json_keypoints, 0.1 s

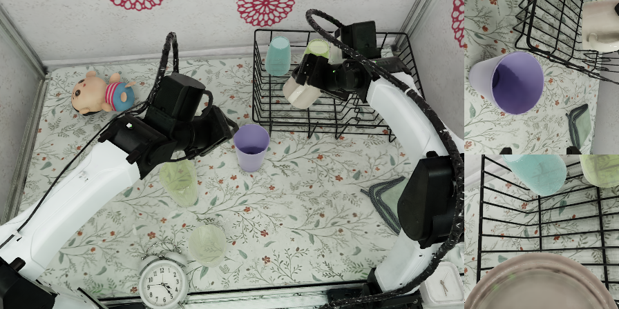R 491 -218 190, 60 30 -74, -13 -88 -46, 85. L 330 -4 238, 42 -58 -70, 10 -73 67, 36. Camera -40 -3 835, 47 -1 -88, -7 -100 -2
{"right": {"points": [418.8, -254.1, 279.1, 497.5, -171.8, 214.4, 484.2, -264.0, 166.1]}, "left": {"points": [279.7, 65.9, 321.4, 332.7, -24.4, 256.5, 327.2, 16.5, 219.1]}}

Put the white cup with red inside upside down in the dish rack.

{"right": {"points": [442.5, -262.9, 271.8, 521.1, -200.6, 193.8, 511.0, -278.6, 165.9]}, "left": {"points": [284.3, 51.0, 302.8, 332.1, -24.2, 217.6, 326.0, 24.4, 189.9]}}
